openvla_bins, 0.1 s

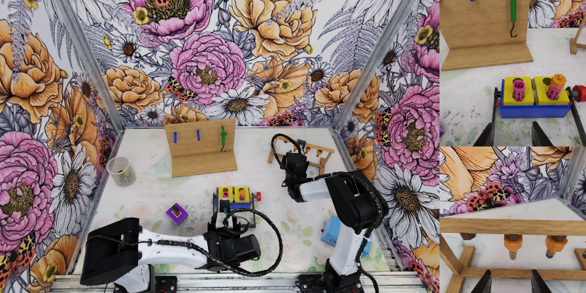R 325 31 988, 31 -53 79, 95 24 -21, 35. L 13 223 783, 0 -49 87, 100 1 1, 34. Camera 880, 0 -65 -76

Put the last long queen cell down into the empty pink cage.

128 128 128 128 128 128 101 128 128 128 128 128 128 93
